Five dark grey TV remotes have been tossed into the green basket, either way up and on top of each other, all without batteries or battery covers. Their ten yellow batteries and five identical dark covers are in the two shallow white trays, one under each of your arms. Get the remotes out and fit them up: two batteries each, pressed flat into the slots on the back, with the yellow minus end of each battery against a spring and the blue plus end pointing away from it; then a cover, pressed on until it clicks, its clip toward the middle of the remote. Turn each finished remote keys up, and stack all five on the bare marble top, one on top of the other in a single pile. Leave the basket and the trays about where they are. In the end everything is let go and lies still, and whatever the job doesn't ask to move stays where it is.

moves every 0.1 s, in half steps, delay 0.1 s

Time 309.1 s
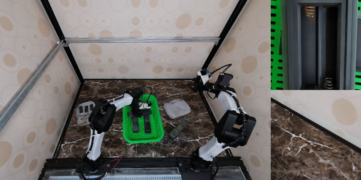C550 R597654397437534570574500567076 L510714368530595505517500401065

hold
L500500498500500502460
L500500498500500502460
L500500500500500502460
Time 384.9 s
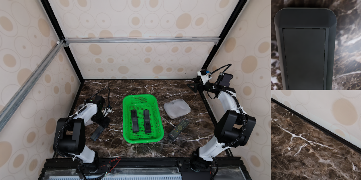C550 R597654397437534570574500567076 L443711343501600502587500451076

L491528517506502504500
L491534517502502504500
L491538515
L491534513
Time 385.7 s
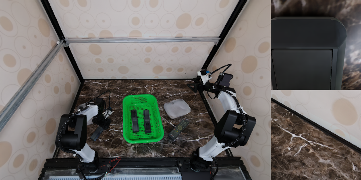C550 R597654397437534570574500567076 L443719344501600501587499450076

L491518511
L493514512500502504500
L491514509
L491514507
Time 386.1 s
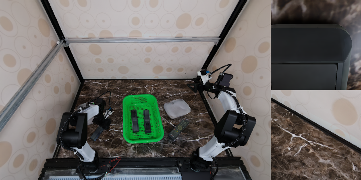C550 R597654397437534570574500567076 L443720344501600499587498450076

L491510509
L491506509
L491506507
L491506507
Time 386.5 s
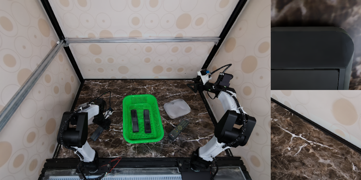C550 R597654397437534570574500567076 L443721344501600499587499450076

L491506507
L493506508
L496504506
L496502506
L498502502
L500502498
L500504498500500502460
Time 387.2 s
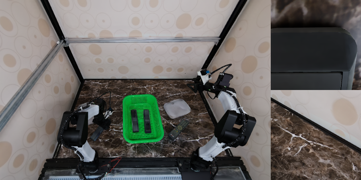C550 R597654397437534570574500567076 L443721345500600500586499449076

L500502496500500500460
L502502496498500500460
L502502494498500500460
L502502494498500500460
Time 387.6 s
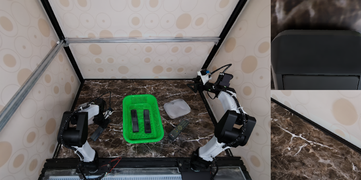C550 R597654397437534570574500567076 L442721345500600500586500449047

L502502494498500500460
L502502494
L502502494
L502502494
L502502494
L502502494
L502502494
L502502494
L502502494
R496500498498502504500 L502490494
R492500495494502506500 L502478494
R483500489485502513500 L502470494
R473500482476502520500 L500460496
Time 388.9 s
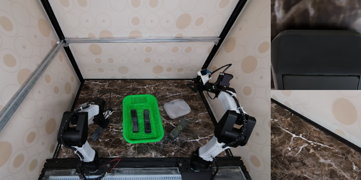C550 R597654397437534570574502567076 L442721344499600499586500449047

R462500473466502528500 L500434504504498498490
R450498466459500533500 L497410510510498497490
R448494464457500533500 L497390510519500493490
R450486464460500531500 L500384506523502490490
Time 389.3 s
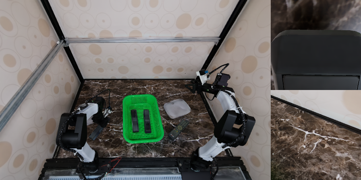C550 R592657394433538564574524563076 L441712346500600502587501450047

R456478467466502526500 L504400496521504488490
R458474469468502524500 L508402495523508484490
R458474467468502524500 L510400495525510482490
R462476471470502522500 L512402499527510482490
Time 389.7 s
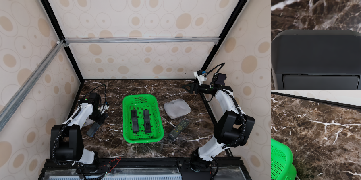C550 R587657391429541558571543556076 L440699345504599513586503449047

R460478469468502524500 L516394503532512478490
R458476469466502524500 L518392503534514476490
R460476471470500522500 L518398503532514476490
R458474469468500520500 L520394503534516476490
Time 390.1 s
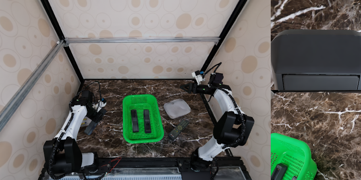C550 R582658388426544552567558546076 L439686346513596526585503447047

R458476469466502522500 L522390504536518475490
R460478469468502520500 L522394502534516474490
R458480467464504521500 L532390502538520473490
R454478465460504521500 L542388501542524469490
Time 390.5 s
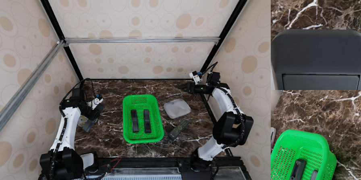C550 R577658385423545545562571534076 L440674346523590537583502444047

R462476471469502518500 L542408501536520475490
R460474469467504518500 L562416503538522471490
R458478467461504517500 L582424502540524469490
R455480463455504519500 L600434505545526467490
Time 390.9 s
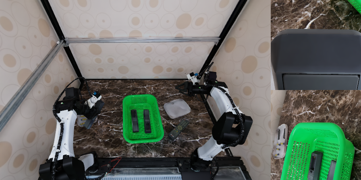C550 R571657381421547539557580519076 L444665346535581547579502438047

R454480465455504517500 L612446506545526465490
R462486469461506515500 L600456509539520467490
R464492469459506513500 L595454515537518467490
R464494471457506513500 L597450519539518467490
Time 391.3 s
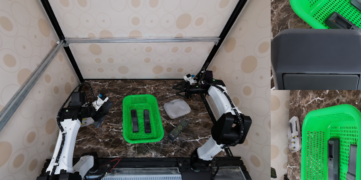C550 R565656378418548531552586502076 L459663345550569552571502430048

R466492473461506511500 L591450517536516469490
R466492475461506509500 L593446515539518467490
R466498473457506509500 L595442517541518465490
R468498476459506507500 L589442515539518467490
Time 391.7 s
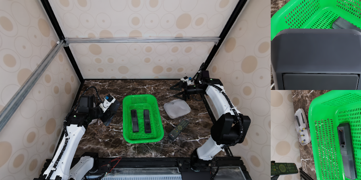C550 R560655374417549524547587486076 L472664346562558554565502424048

R468500478457506507500 L591438515541518465490
R468504478456508505500 L593430515543518463490
R469506480458508505500 L585430512541518465490
R468506478456508503500 L585426514543518463490
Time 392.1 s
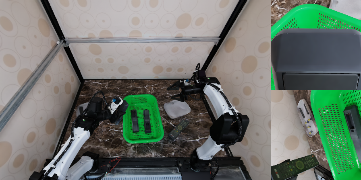C550 R555654370415550517544585469076 L486664346573545551556503417048

R468506478454508503500 L589428517543518463490
R471506480458508501500 L583434512539518465490
R472506478456508499500 L585430510541518465490
R470506476454508499500 L587422510543518461490
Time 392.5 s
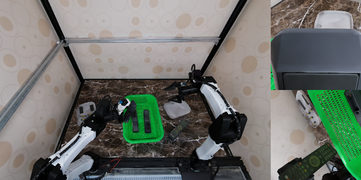C550 R550654367415551510541578453076 L499664347582532548549505413048

R471506480458508497500 L580420506541518463490
R468508476452508496500 L578420504541520463490
R464508473448510496500 L572414501541520461490
R458508469442510494500 L562414497539518465490
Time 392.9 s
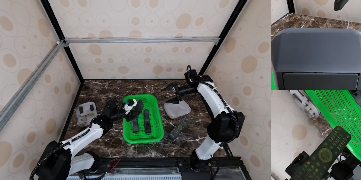C550 R545654364415552503540568438076 L511663349589518542541510409048

R456508467440512492500 L547416491534516468490
R458508467439512489500 L525416488530512472490
R460508467437514487500 L515422487524510476490
R458510467439514485500 L509432487519508481490
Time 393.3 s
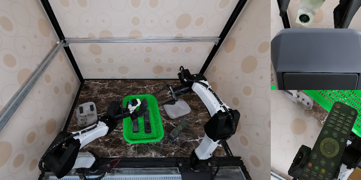C550 R537654360416554492539549422076 L516660350591509540538514409048

R458512465441514486500 L509442487515508483490
R456518467449512486500 L509446487513506485490
R454524471455510485500 L507448486513506485490
R450534476467508488500 L507454488513506489490
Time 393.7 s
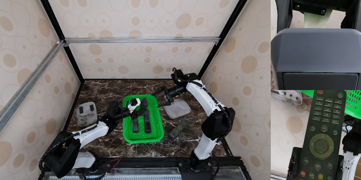C550 R530655355418555483537528412076 L517658349592505538537515408048

R447544482477506490500 L503460492511504491490
R449550488486506493500 L500470496509502493490
R456546493492506493500 L500474498506500494490
R462532497498506496500 L500480498
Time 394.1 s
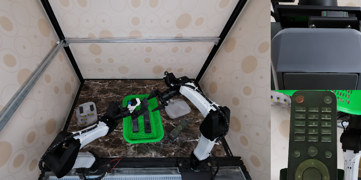C550 R521662351420556477538517409076 L517655349593500537536517408048

R476516500 L500488500
R482510501 L498496502
R484508499 L498504504
R484508493 L500506504
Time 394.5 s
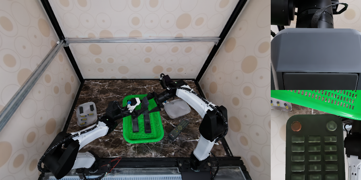C550 R517665352420556479536517408076 L518652348593498537536518409048

R485508491 L500506504
R487506491 L500506504
R487506491 L500506504
R487506491 L500506502
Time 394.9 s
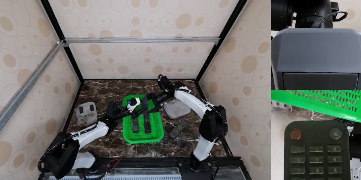C550 R515667351420556479536517408076 L518652348593498537536518409048

R493504491 L500506502
R496500494 L500506502
R500496496 L500506500
R502496494 L500504500
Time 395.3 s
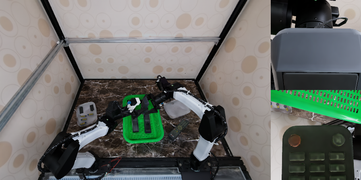C550 R513668351420556479536517408076 L518652348593498537536518409048

R503496492 L500504500
R503496492
R503496492
R500498494
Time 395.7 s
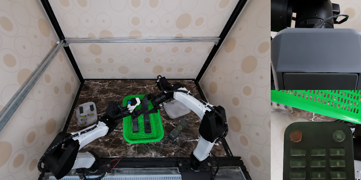C550 R513668351420556480536518408076 L518653348593499537536518408048

hold
hold
hold
hold
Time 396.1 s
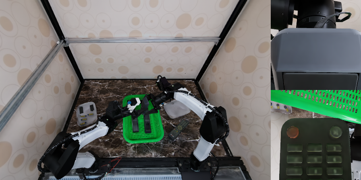C550 R513668350420557480536517408076 L518653348593499537536518408048

hold
R502500498
R502502496
R502500496500500502460
R502498498500500502460
R500494500502500502460
R500494500500500502460
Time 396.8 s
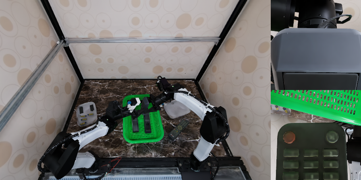C550 R514668350420557479536517408048 L518653348593499536536517408048

R500494500502500502460
R500494500502500502460
R500494500
R500494500
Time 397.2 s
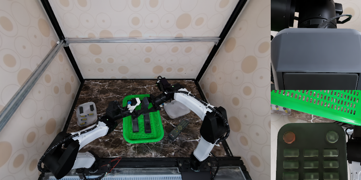C550 R514668350420557480536517408048 L518653348593499536536518408048

R500494500
R500494500
R500496500
R500496500
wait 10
L500502502500500500529
L500502502500500500529
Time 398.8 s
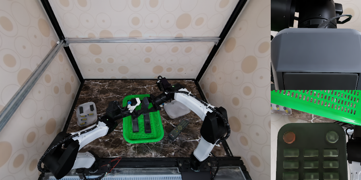C550 R514668350420557480536517408048 L518653348593499536536518408050

L500502500500500500525
L502504496
R500506500 L502504494
R500506500 L502504496
